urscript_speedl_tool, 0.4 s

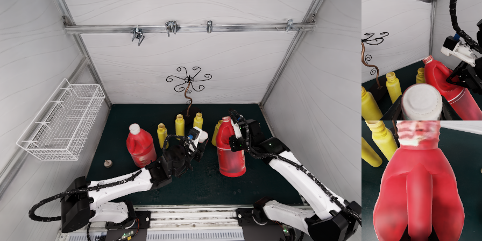R 250 655 430, -14 74 66, 97 -1 22, 14. L 85 565 382, 62 5 78, 78 2 -62, 47. Camera 880, 0 76 64, 100 0 0

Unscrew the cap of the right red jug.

speedl(in_tool([0.080, 0.123, -0.104, -0.09, 0.82, 0.04]), a=5) # right
rq_move(254) # right
speedl(in_tool([0.001, 0.189, 0.148, -0.23, 0.04, -0.01]), a=5) # left
rq_move(140) # left
